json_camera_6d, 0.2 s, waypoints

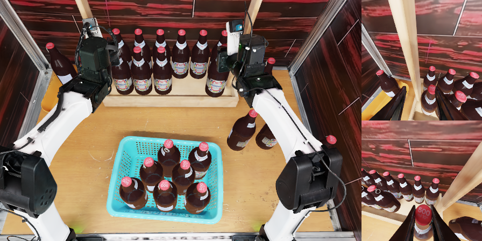R 141 -233 774, -23 -63 75, 97 -19 14, 28. L -254 -244 747, -24 -74 63, 97 -20 14, 55. Camera 867, 3 -48 -88
{"right": {"position": [0.141, -0.233, 0.774], "rotation": [-0.054, -0.756, -0.653, 0.973, -0.187, 0.136], "gripper": 0.028}, "left": {"position": [-0.254, -0.244, 0.747], "rotation": [-0.026, -0.648, -0.761, 0.971, -0.199, 0.136], "gripper": 0.055}}

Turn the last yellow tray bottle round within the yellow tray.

{"right": {"position": [0.121, -0.250, 0.765], "rotation": [-0.050, -0.735, -0.676, 0.969, -0.199, 0.146], "gripper": 0.000}, "left": {"position": [-0.282, -0.234, 0.769], "rotation": [-0.032, -0.679, -0.733, 0.964, -0.215, 0.158], "gripper": 0.056}}
